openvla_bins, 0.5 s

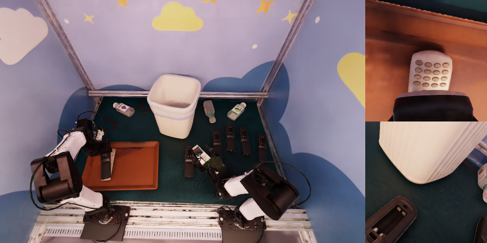R 94 159 887, -34 -51 79, 79 -61 -5, 77. L -414 162 909, 9 42 90, 97 -24 2, 50. Camera 895, -1 -61 -79

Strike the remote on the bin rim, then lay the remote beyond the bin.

85 113 100 171 117 73 211 172 101 109 167 115 83 20
